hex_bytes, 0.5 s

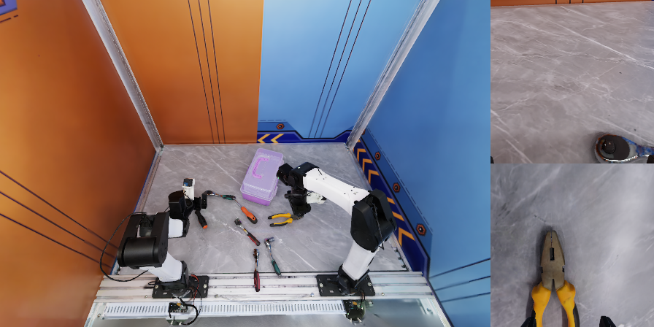R 221 777 404, 17 99 -4, 16 -6 -99, 40. L -233 803 514, 15 39 91, 99 -3 -15, 93. Camera 873, 0 76 65, 100 1 0

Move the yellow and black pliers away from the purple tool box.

7D4804AD67FF7FD7FE95C800800800800800800000
